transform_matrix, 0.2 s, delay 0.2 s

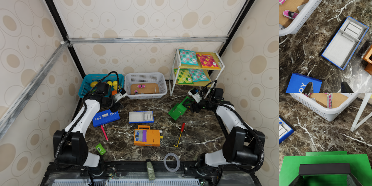R 367 -273 174, 55 56 -63, 71 -71 -1, 60. L 341 186 189, 37 -51 -78, -81 -59 1, 37. Camera -122 65 875, 64 0 -77, 0 -100 0
right matrix: 0.451 0.706 0.547 0.367 0.435 -0.709 0.556 -0.273 0.780 -0.013 -0.626 0.174; gripper: 0.060
left matrix: 0.460 -0.809 0.367 0.341 -0.626 -0.588 -0.513 0.186 0.630 0.006 -0.776 0.189; gripper: 0.037

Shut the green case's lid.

right matrix: 0.445 0.705 0.552 0.369 0.437 -0.709 0.553 -0.274 0.781 -0.005 -0.624 0.176; gripper: 0.045
left matrix: 0.459 -0.810 0.366 0.341 -0.626 -0.587 -0.513 0.186 0.630 0.006 -0.776 0.189
